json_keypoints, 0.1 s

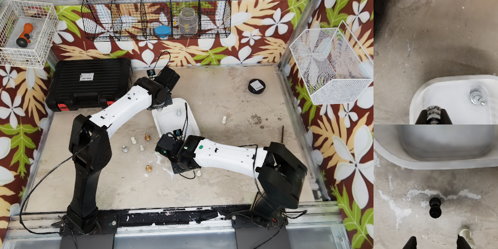R 190 -45 82, 27 5 -96, 24 -97 2, 39. L 447 56 129, 51 12 -85, 23 -97 1, 14. Camera -111 -48 899, 50 -1 -87, -4 -100 -1
{"right": {"points": [157.9, -51.2, 197.6, 182.6, -16.5, 81.6, 197.0, -74.2, 82.6]}, "left": {"points": [386.3, 41.9, 231.5, 451.2, 39.1, 129.1, 443.3, 72.3, 128.9]}}

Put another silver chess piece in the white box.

{"right": {"points": [156.5, -53.3, 199.3, 189.1, -16.5, 85.8, 201.3, -75.0, 86.1]}, "left": {"points": [386.1, 22.4, 221.9, 446.4, 31.3, 118.0, 441.0, 50.5, 118.5]}}
